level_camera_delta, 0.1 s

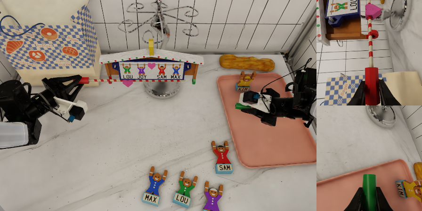R 291 626 415, -60 67 45, 23 -39 89, 21. L -244 559 462, 67 8 74, -4 100 -7, 20. Camera 714, 1 83 56, 100 -1 0

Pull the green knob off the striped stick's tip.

R507522474467496513479 L506492477503505500480
